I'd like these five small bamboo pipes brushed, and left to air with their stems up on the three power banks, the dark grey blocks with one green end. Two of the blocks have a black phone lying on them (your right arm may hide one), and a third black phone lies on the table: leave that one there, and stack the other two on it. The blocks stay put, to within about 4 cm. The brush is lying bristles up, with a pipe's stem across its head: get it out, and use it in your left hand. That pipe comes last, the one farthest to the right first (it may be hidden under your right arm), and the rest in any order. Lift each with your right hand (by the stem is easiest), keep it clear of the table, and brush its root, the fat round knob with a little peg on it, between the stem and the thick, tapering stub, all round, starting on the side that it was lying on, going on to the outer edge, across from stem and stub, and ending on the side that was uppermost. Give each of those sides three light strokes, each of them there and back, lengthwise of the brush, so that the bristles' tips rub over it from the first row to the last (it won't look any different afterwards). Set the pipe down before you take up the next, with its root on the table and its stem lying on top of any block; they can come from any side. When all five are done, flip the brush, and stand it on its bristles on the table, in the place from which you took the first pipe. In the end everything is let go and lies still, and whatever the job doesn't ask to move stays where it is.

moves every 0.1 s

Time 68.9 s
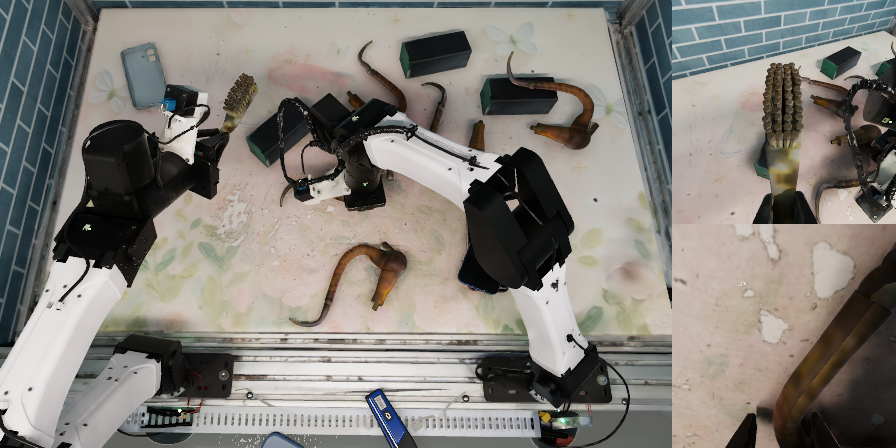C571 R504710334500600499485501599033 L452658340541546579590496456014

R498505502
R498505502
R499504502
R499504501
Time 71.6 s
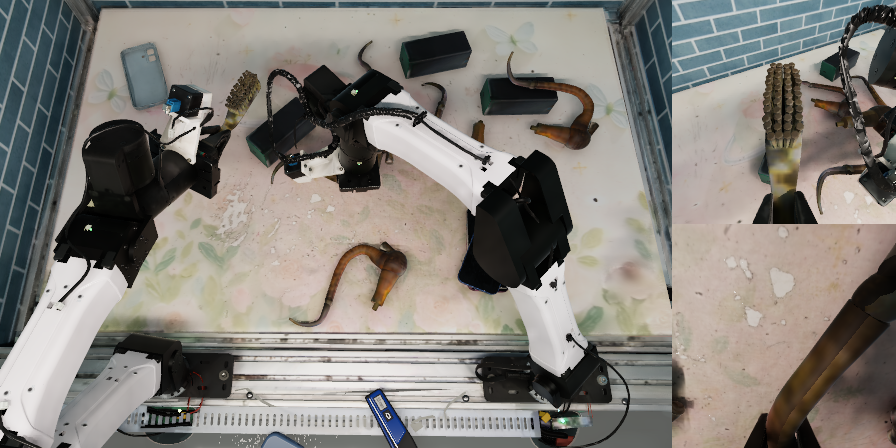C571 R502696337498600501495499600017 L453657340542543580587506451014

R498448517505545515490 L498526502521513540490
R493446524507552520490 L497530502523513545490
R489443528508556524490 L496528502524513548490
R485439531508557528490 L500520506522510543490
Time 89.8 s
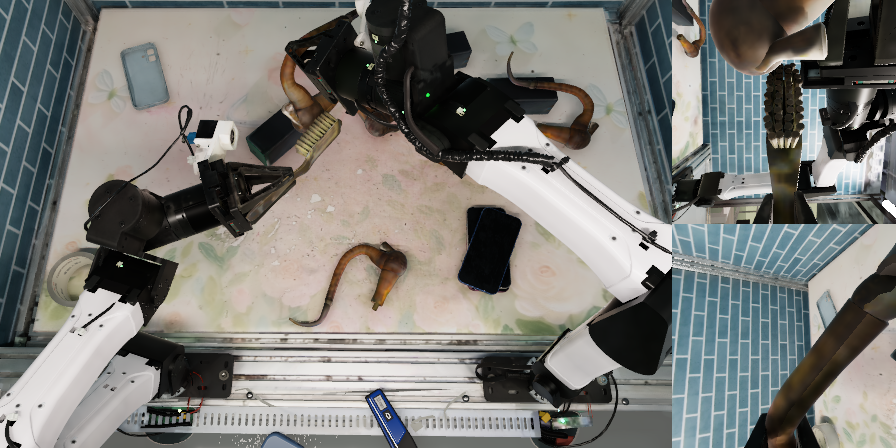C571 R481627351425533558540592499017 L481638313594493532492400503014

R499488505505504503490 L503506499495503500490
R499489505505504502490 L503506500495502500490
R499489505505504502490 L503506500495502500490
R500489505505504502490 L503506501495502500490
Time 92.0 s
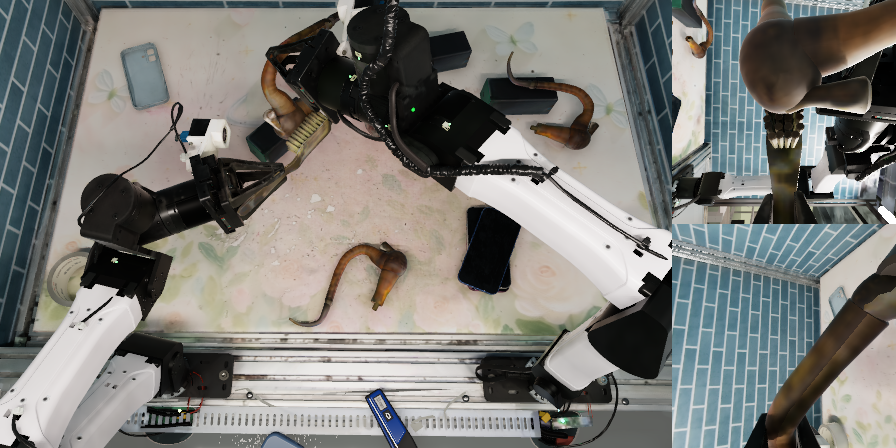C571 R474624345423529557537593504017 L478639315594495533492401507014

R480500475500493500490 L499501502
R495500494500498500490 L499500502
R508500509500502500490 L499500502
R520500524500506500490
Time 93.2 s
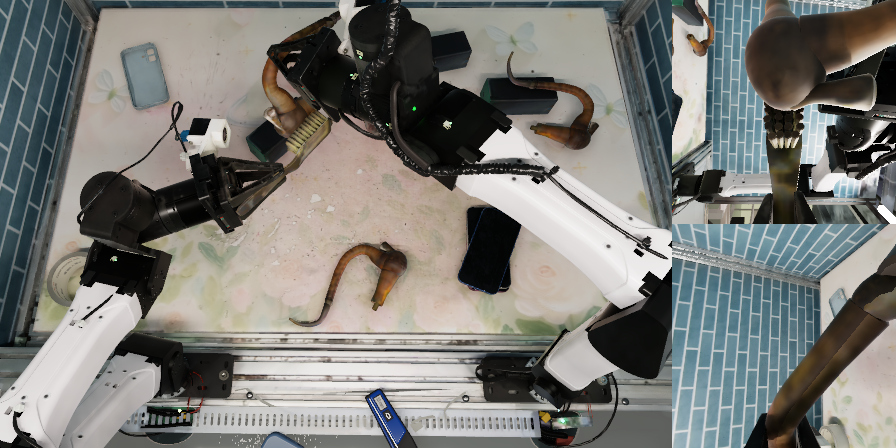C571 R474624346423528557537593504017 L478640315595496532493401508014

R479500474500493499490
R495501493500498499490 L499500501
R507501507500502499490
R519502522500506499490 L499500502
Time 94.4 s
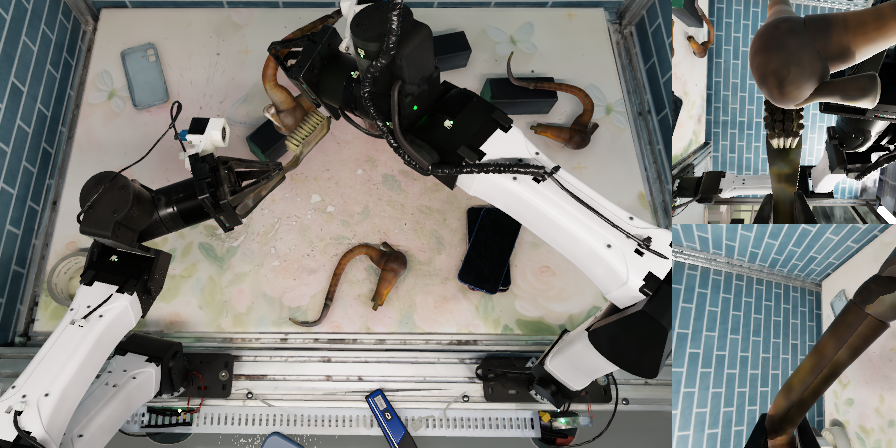C571 R474623346423527558536593504017 L478640316594495533492401508014

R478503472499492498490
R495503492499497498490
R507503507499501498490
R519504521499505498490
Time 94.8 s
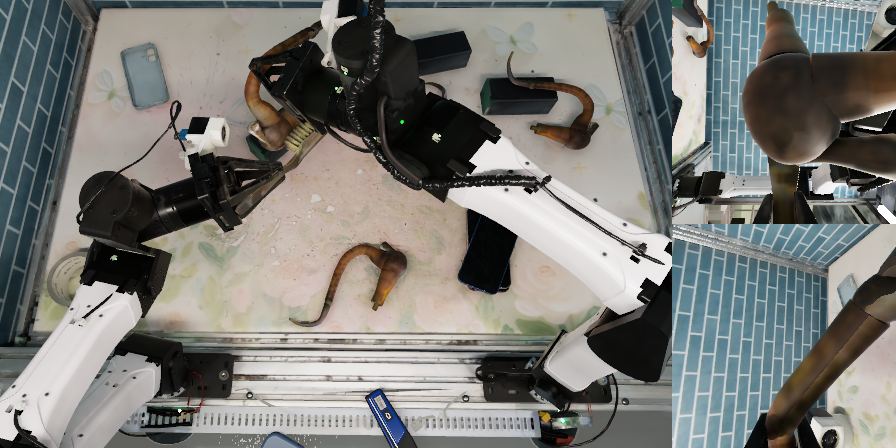C571 R471623342421527555536593506017 L477640316594495533492401508014

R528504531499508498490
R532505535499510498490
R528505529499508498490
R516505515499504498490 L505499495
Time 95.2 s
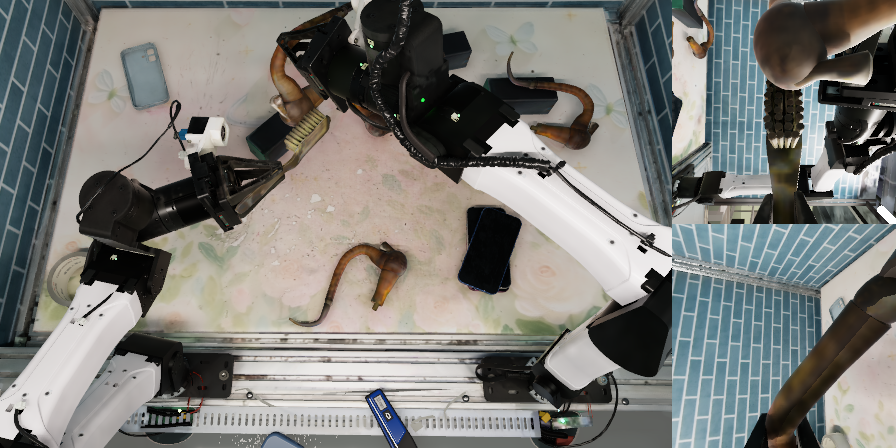C571 R479623351426527561536593502017 L477640316594495533492401508014

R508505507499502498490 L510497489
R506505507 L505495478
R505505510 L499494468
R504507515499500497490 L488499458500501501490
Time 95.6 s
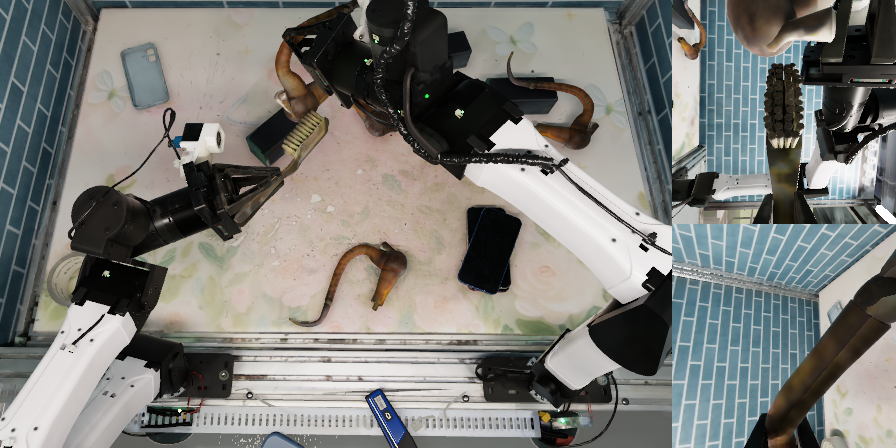C571 R481622353427527562536593502017 L477634310593492536490401504014

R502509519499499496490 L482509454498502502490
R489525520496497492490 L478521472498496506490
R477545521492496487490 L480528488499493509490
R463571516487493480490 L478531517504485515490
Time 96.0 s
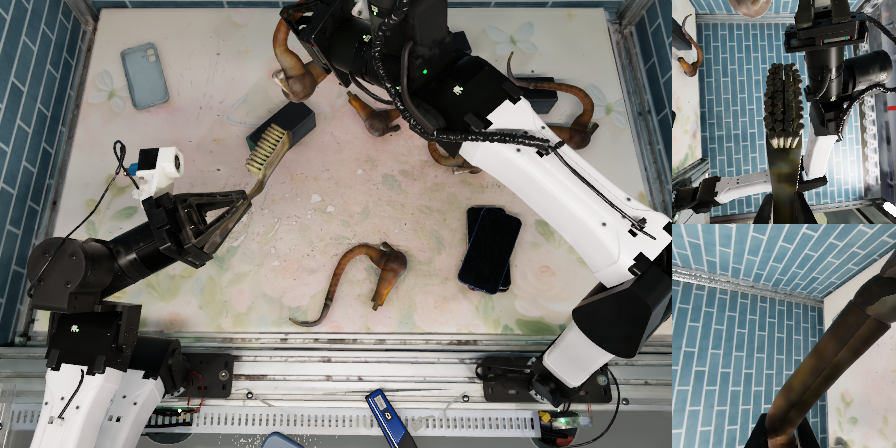C571 R478621358427528562537593502017 L468632304588491547493400494014

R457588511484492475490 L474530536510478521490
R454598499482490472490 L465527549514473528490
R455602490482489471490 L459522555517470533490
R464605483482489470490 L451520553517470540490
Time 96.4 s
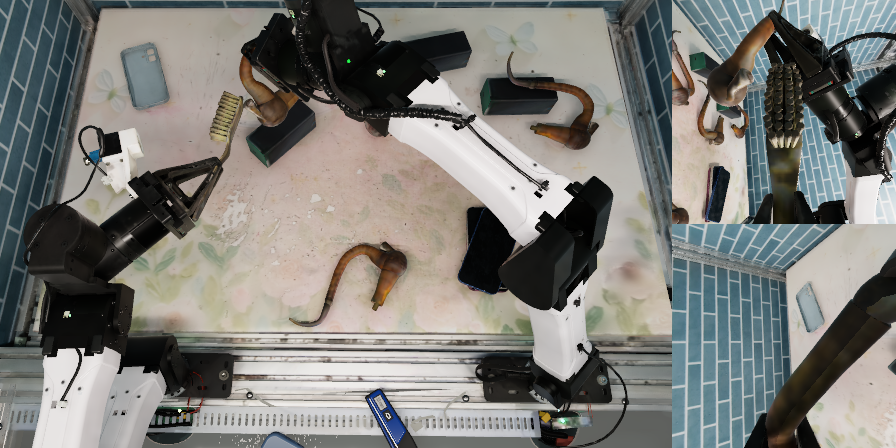C571 R462642360429550550555583495017 L455640320569504572520403487014

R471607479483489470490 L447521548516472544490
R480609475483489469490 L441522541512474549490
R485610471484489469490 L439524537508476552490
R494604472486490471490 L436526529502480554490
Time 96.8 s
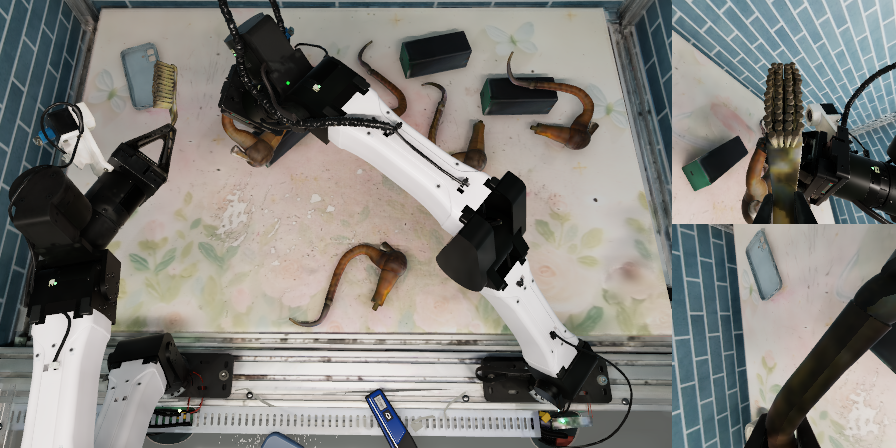C571 R451666353437570534573568493017 L435646335536521591563423493014

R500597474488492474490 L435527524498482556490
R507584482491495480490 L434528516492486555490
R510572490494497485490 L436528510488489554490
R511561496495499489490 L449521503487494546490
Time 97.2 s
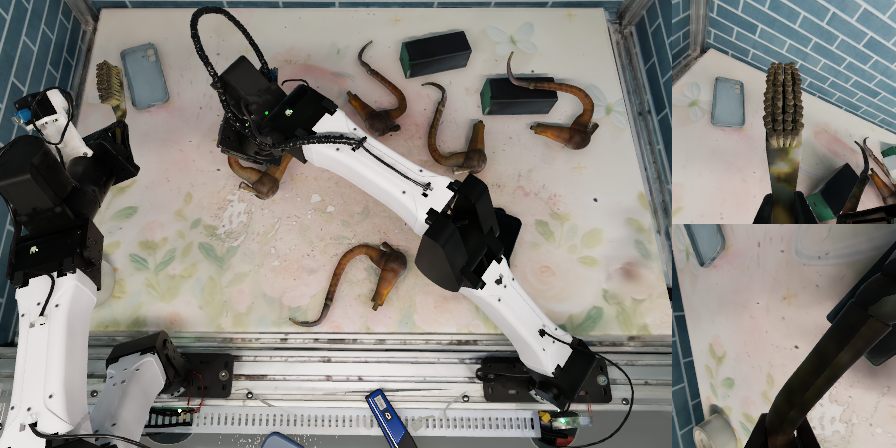C571 R450686347447581525582556493017 L412656342500540592592464515014

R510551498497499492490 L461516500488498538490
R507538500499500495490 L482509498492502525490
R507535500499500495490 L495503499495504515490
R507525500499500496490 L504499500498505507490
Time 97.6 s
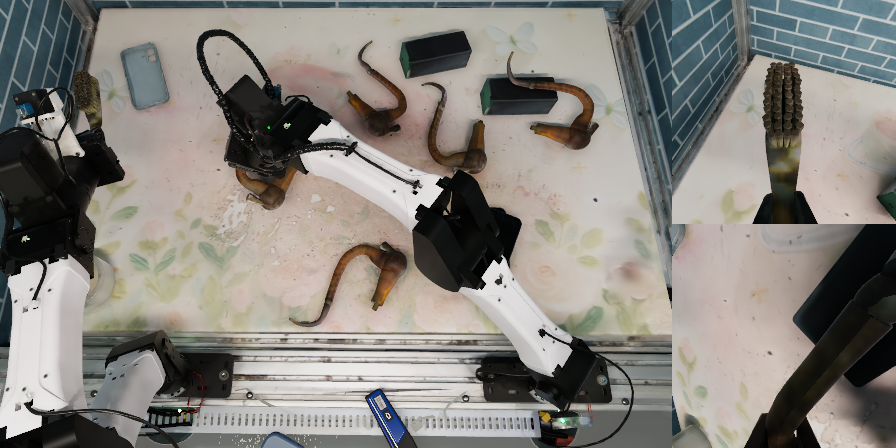C571 R451695347449583524584554492017 L403660342486547587597489522014

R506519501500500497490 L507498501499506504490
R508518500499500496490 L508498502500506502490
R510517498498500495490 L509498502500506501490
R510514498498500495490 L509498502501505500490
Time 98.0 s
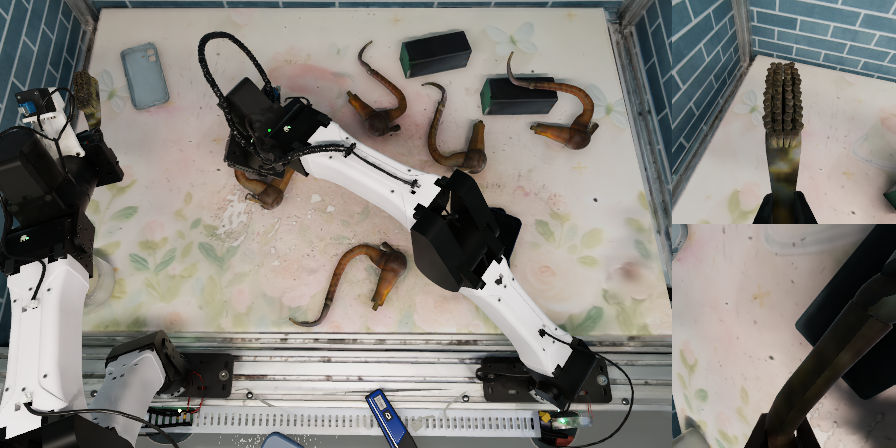C571 R450696348448582525583555493017 L403659341486547587598492520014

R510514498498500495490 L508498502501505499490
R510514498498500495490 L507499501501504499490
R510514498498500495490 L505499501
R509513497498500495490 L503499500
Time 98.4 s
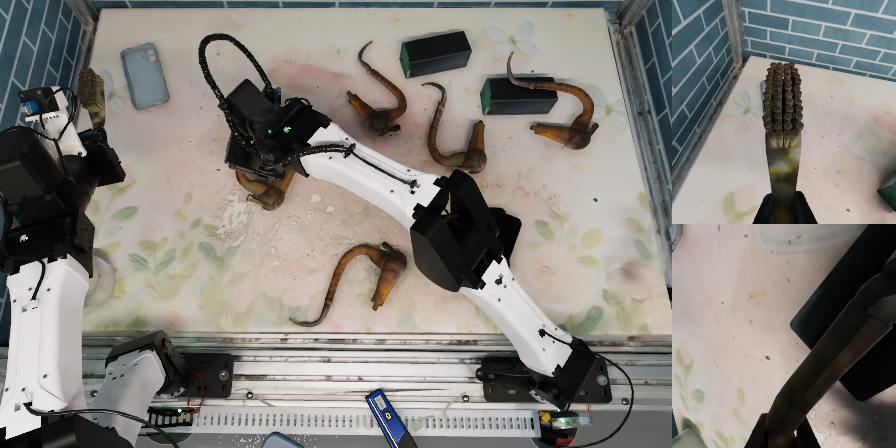C571 R451697347449582524584554493017 L404659342489547588598491517014

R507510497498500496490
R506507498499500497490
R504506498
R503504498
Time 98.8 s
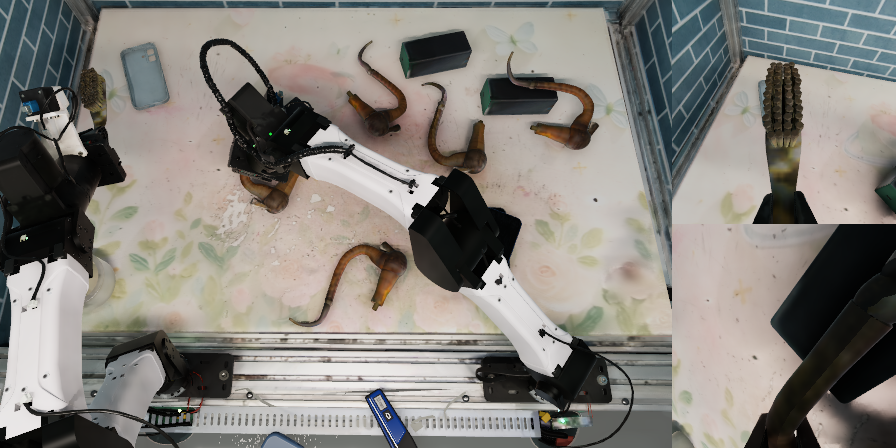C571 R452699347451584523585552493017 L405659342490547588598491516014

hold
hold
R501500499499500499524
R501500499499500500524
R500500499499500500519
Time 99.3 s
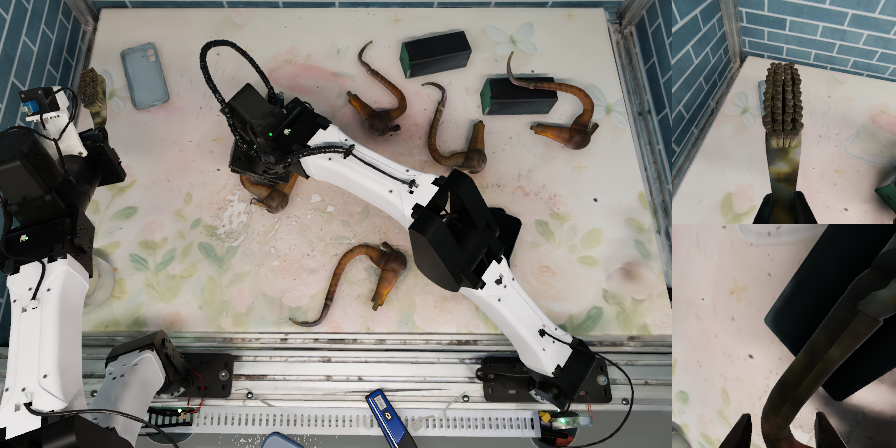C571 R452700346452584523586551493039 L405659342490547588598491516014

hold
R499498501
R499498501
R502490499
R506482497
R512468497
R517455497501500500500
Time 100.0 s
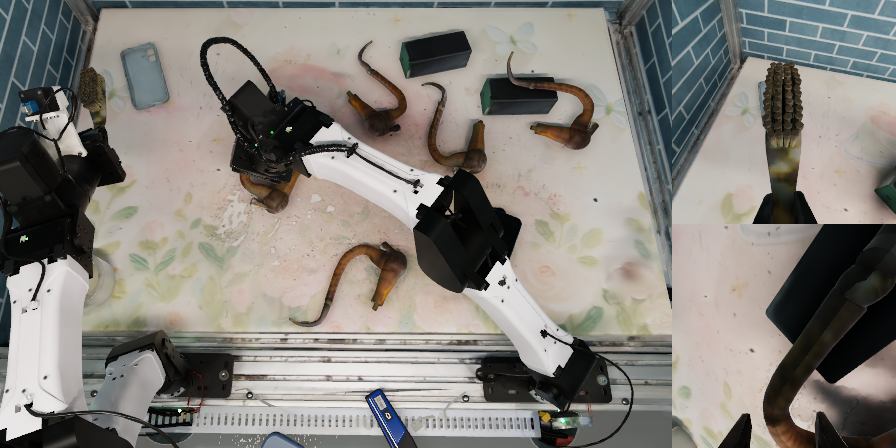C571 R454696345452585523586551492039 L405659342490546588598491516014

R531454506501499496500
R543461514502498492500
R562479525502496486500
R577495531501495481500
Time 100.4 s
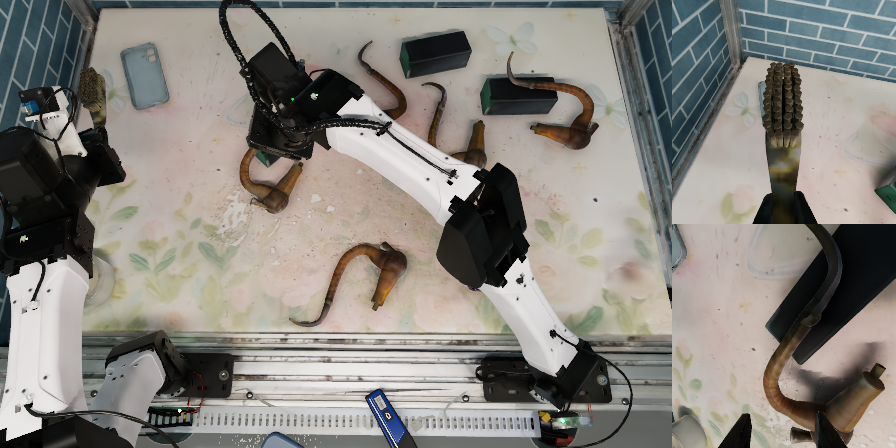C571 R467684351457587524589546494039 L405659342490546588598491516014

R587505530499493478500
R590508527498491477500
R590505519497489478500
R589501512496487479500
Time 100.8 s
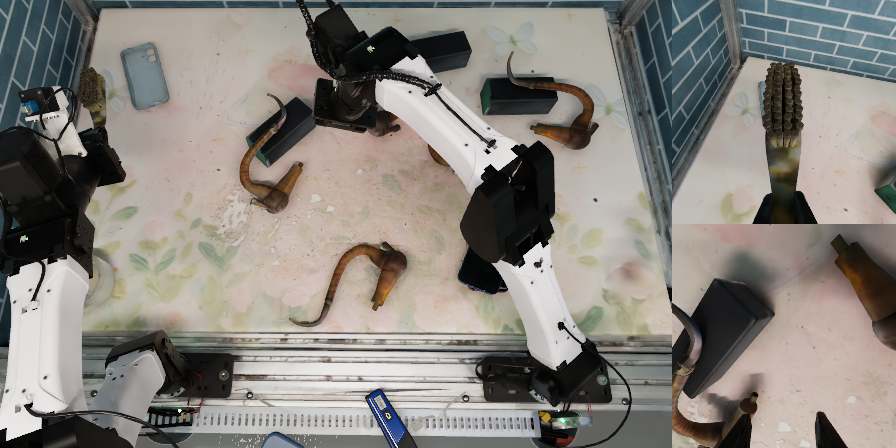C571 R495687362475595519596526496039 L405659342490546588598491516014

R588498505494486480500
R588499498491485480500
R586502491488485481500
R583504486486485482500
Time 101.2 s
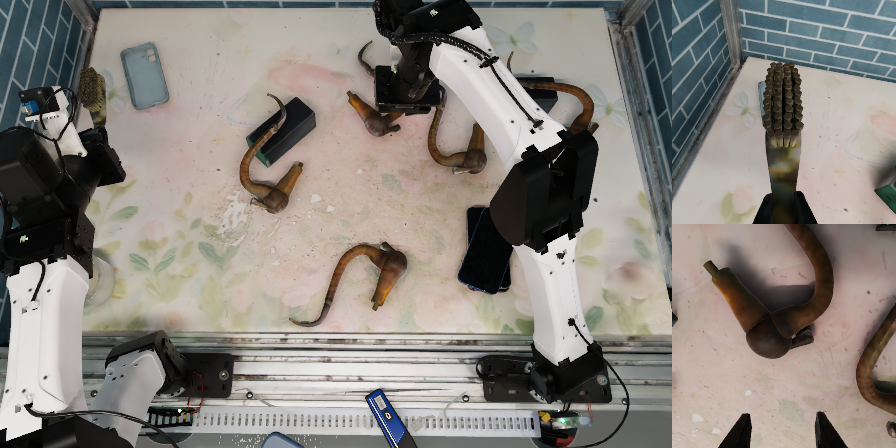C571 R522686366489599512599511505039 L405659342490546588598491516014

R567501483487487486500
R552499481488489489500
R530499482491491493500
R514501484493493495500
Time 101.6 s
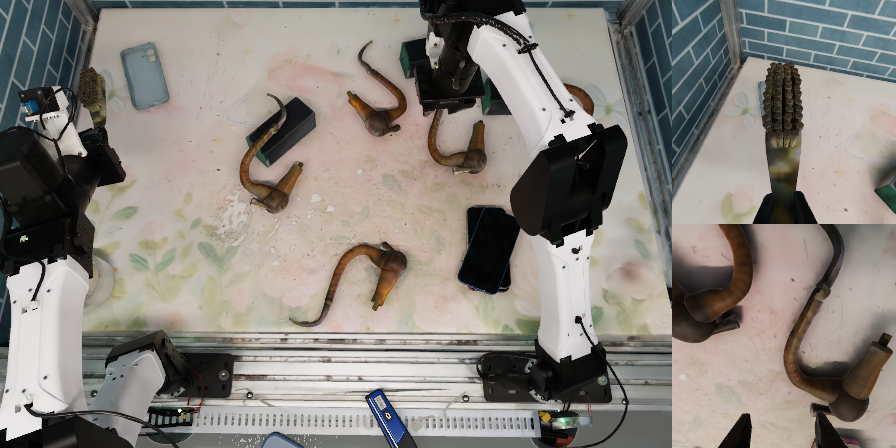C571 R537685365496600504599503511039 L405659342490546588598491516014

R506502486495495497500
R504503488495497497500
R504502489496498497500
R503502491496499498500
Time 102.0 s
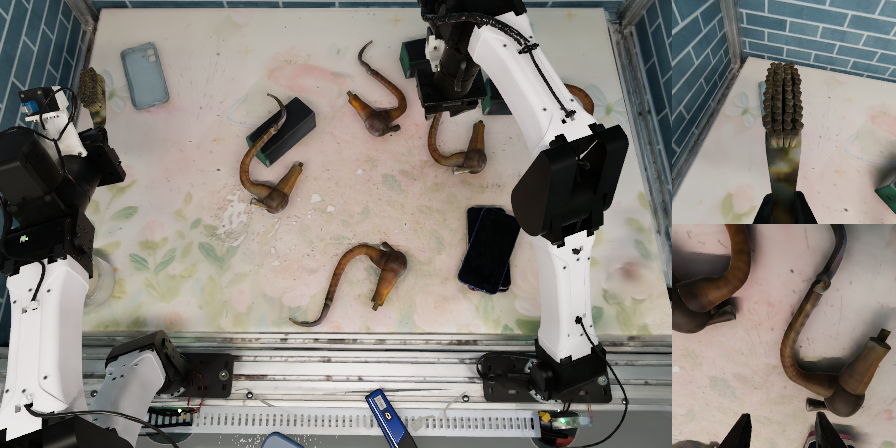C571 R538685363497600502599502514039 L405659342490546588598491516014

R502502492497499498500
R502501494
R501501495
R500500498
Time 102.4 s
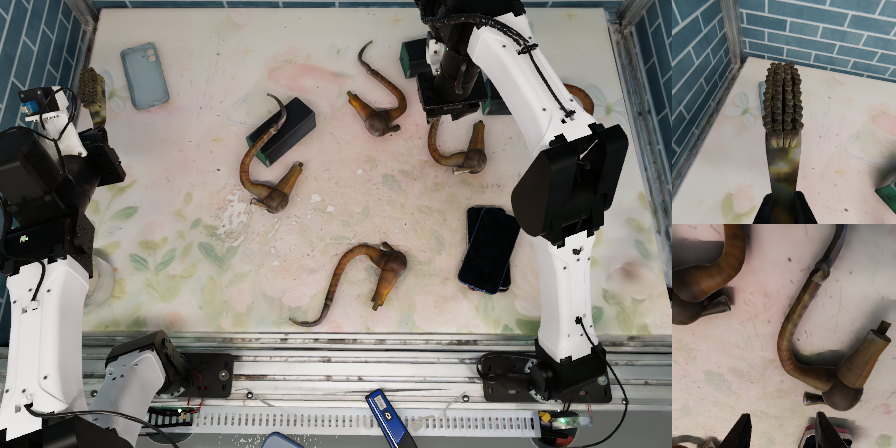C571 R539686362499600500599501515039 L405659342489546588598491516014

hold
hold
hold
R499513502
R499526503
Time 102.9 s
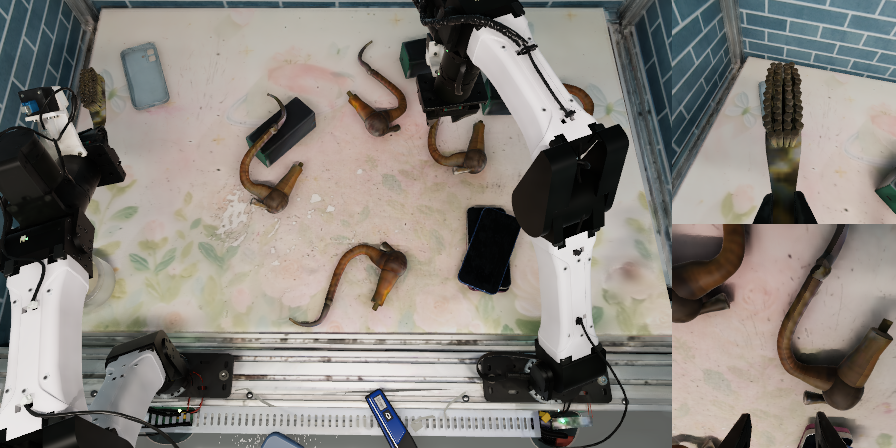C571 R539687361499600499599501515039 L405659342489546588598491516014

R499541503501499500500
R499548506502498501500
R497545509504498502500
R496537513506499503500
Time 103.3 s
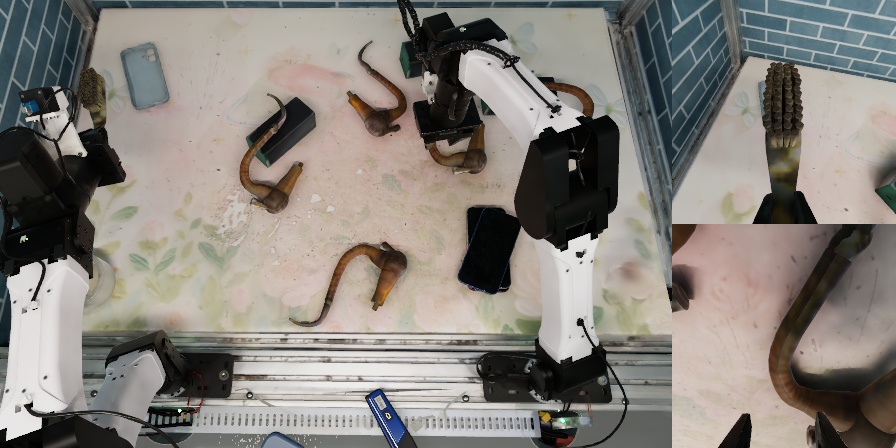C571 R540702358501600494599500516039 L405659342489547588598491516014

R495528515507500503493
R495523514506500503493
R496517512505500502495
R497514509503500502500
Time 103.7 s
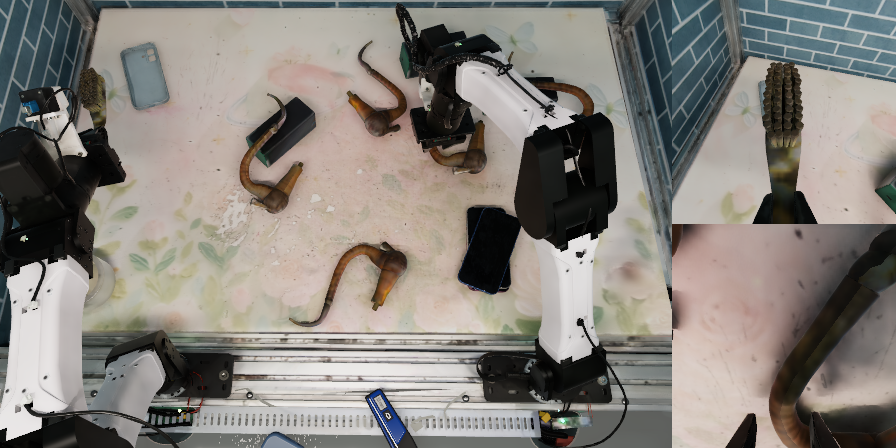C571 R539708360500600499599500517033 L405659342489547588598491516014

R498511506
R499509504
R500509503
R500508502
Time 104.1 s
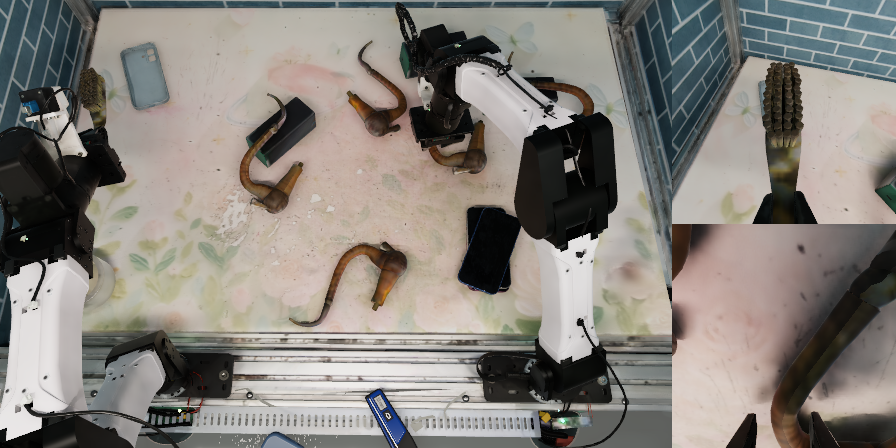C571 R539708361499600501599501517033 L405659342489547588598491516014

R500508501
R500508501
R500508500
R500507499
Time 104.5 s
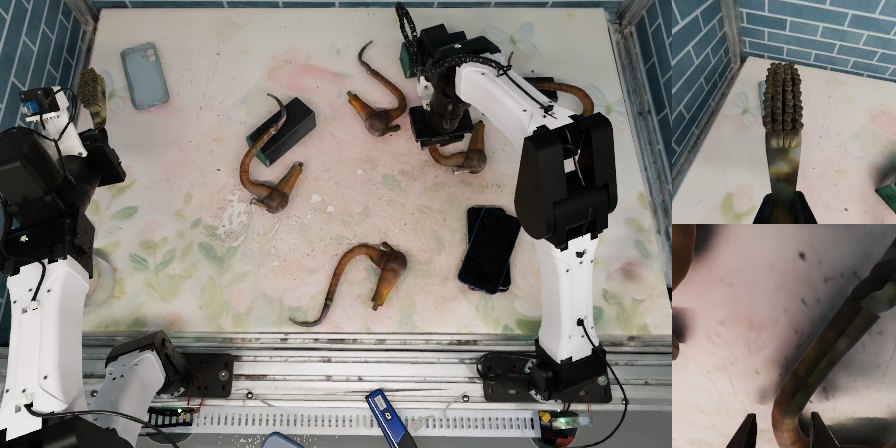C571 R539709362499600502599501517033 L405659342489547588598491516014

R500507499
R500507498
R501506498
R500504499
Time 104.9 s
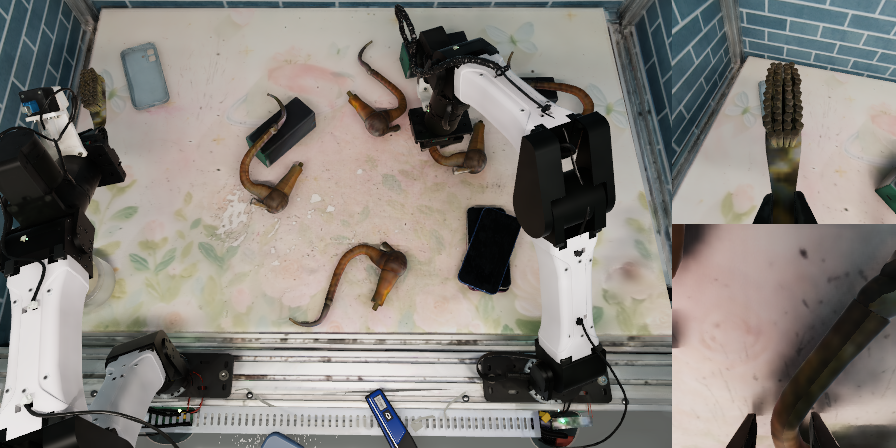C571 R539710361499600501599501517033 L405659342489547588598491516014

hold
hold
hold
hold
hold
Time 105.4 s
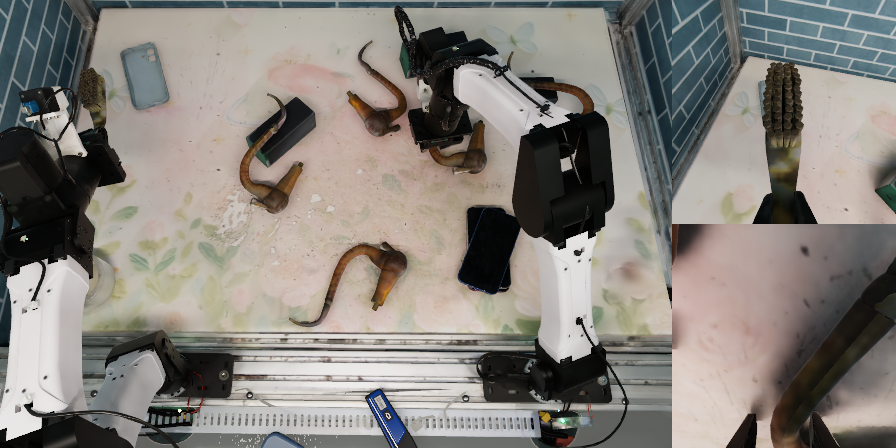C571 R539711361499600500599501517033 L405659342489547588598491516014

R500499500500500500468
R500499500500500500468
R500499500500500500484
R500499500500500500484
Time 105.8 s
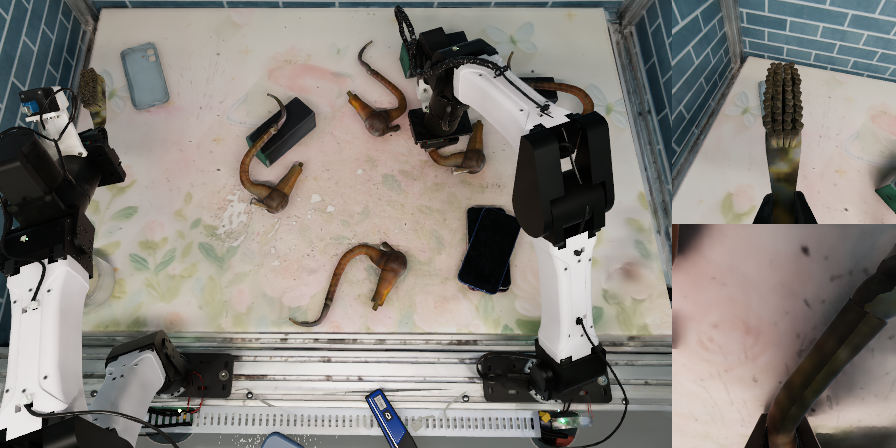C571 R539711361499600500599501517017 L405659342489547588598491516014

R500499500500500500484
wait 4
R500489500 L513502510500506506490
R500479501 L526503519499513511490
R499459502501502500490 L543506530500521518490
R497444504503503501490 L551509535500526523490
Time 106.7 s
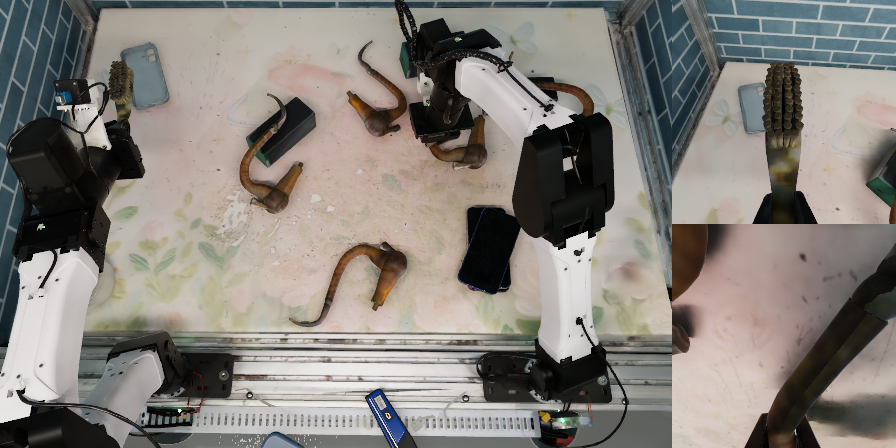C571 R538704362498600500599501517017 L415661347499547588600500501014

R492438506506510504490 L559506535503528528490
R487436507509518507490 L563503534506529530490
R477439512513528514490 L568499530510529530490
R466437519519536520490 L570497528512529530490
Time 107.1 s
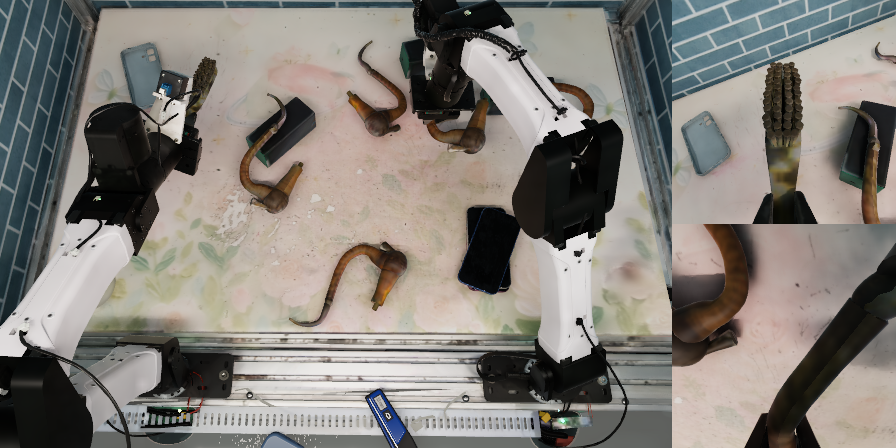C571 R535692366493600507600507501017 L439668355517548586591526467014

R457430524522541527490 L573496523515529529490
R452424530524544532490 L575495519516529528490
R452421530522544538490 L574495513518528526490
R453420529519543541490 L573494509518526524490
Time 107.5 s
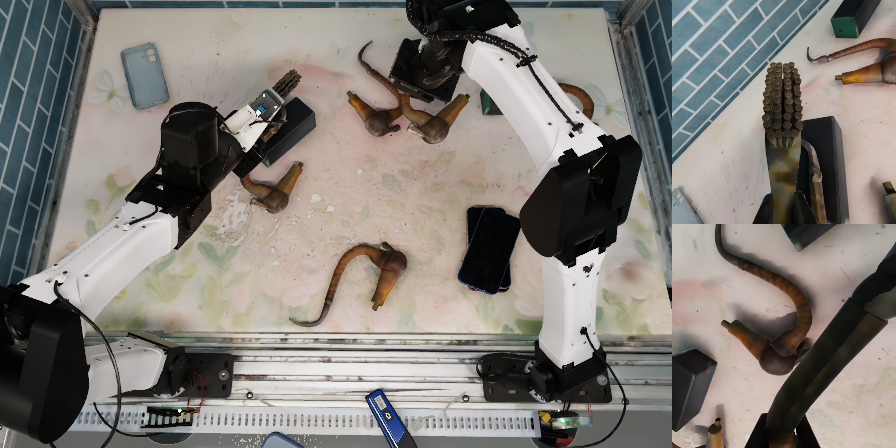C571 R522676372477592530588533466017 L465672356534546582565551444014

R455417525516541545490 L557493506516520519490
R455411523515538547490 L542491506514515514490
R459418520513531544490 L522488508511508508490
R462425520513525540490 L509488510508503504490
